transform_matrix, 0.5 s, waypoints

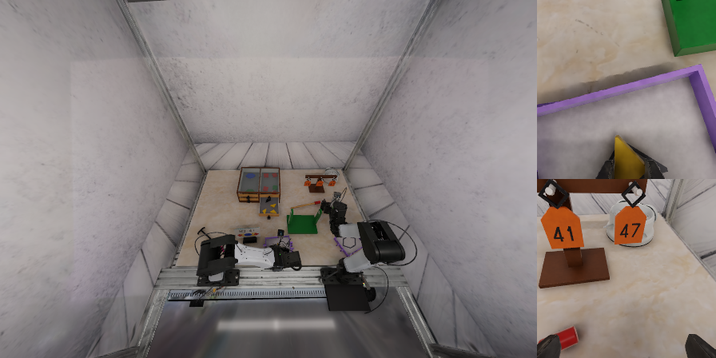R 382 -342 95, 89 -26 -37, -25 -96 8, 88. L 130 3 41, 57 -10 -81, -18 -98 -1, 20. Camera -117 59 902, 65 -1 -76, -1 -100 0
right matrix: 0.378 -0.254 0.890 0.382 -0.027 -0.964 -0.264 -0.342 0.925 0.075 -0.371 0.095; gripper: 0.088
left matrix: 0.800 -0.177 0.574 0.130 -0.147 -0.984 -0.099 0.003 0.582 -0.006 -0.813 0.041; gripper: 0.020

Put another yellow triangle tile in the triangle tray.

left matrix: 0.801 -0.178 0.572 0.130 -0.148 -0.984 -0.098 0.003 0.580 -0.006 -0.814 0.055; gripper: 0.031
